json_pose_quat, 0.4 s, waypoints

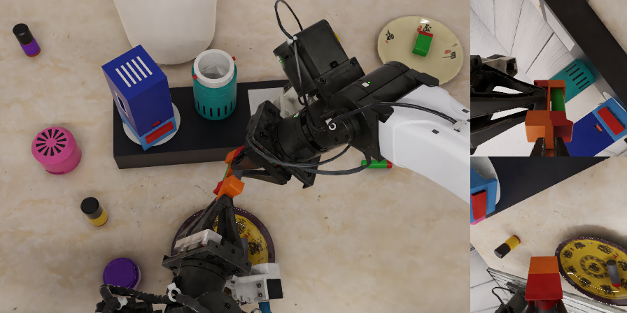R 265 -27 141, 1 60 -80, -38 -74 -56, 13. L 209 2 140, 95 -25 -17, 1 60 -80, 5. Camera 3 -2 745, 41 -2 -91, -1 -100 2
{"right": {"position": [0.265, -0.027, 0.141], "rotation": [0.312, -0.930, 0.184, 0.056], "gripper": 0.013}, "left": {"position": [0.209, 0.002, 0.140], "rotation": [0.531, -0.258, 0.721, -0.363], "gripper": 0.005}}

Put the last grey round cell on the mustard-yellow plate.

{"right": {"position": [0.263, -0.030, 0.148], "rotation": [0.292, -0.930, 0.218, -0.049], "gripper": 0.007}, "left": {"position": [0.209, 0.002, 0.141], "rotation": [0.531, -0.259, 0.720, -0.364], "gripper": 0.000}}
